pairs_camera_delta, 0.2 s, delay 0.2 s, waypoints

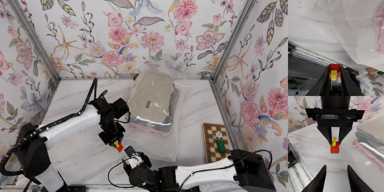R -65 270 727, -57 -24 79, 77 -51 39, 53. L -128 220 773, 13 75 65, 76 -50 41, 27. Camera 876, -1 -64 -77

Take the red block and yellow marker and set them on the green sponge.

R: position x=-20 y=-9 z=+12 rotation rx=-0.6 ry=-0.3 rz=-0.2 grip=+1 | L: position x=+0 y=+0 z=+0 rotation rx=-0.1 ry=-0.2 rz=+0.1 grip=-11
